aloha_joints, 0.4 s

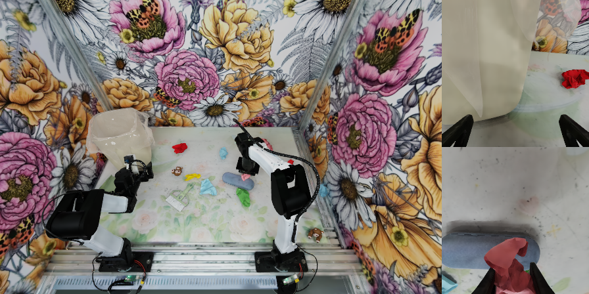R joints 19 109 86 -61 6 35, 365 -198 83, 13 -7 -99, -28 -96 3, 34. L joints 3 91 21 56 -2 -3, 398 327 103, 96 8 -26, 9 -100 4, 94. Camera -130 -72 878, 64 0 -77, 0 -100 0
[0.046, 1.596, 0.365, 0.969, -0.040, -0.049, 1.00, 0.326, 1.900, 1.496, -1.061, 0.105, 0.613, 0.36]

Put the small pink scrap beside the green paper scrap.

[0.046, 1.596, 0.365, 0.969, -0.040, -0.049, 1.00, 0.668, 1.569, 1.161, -1.016, 0.071, 0.475, 0.00]
